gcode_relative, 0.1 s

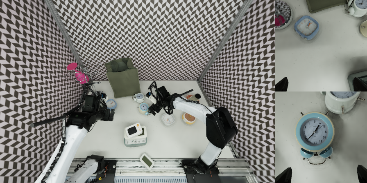R 366 -44 94, 28 39 -88, 78 -63 -2, 91. L 264 268 210, 55 -8 -83, -15 -99 0, 93. Camera -42 65 794, 63 1 -78, 0 -100 -1

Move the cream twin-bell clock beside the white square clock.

T1 G91 G1 X-0.8 Y4.3 Z-2.0 A-0.1 B0.1 C0.3 S92.4
T2 G91 G1 X0.0 Y0.0 Z0.0 A0.0 B0.0 C0.0 S92.6
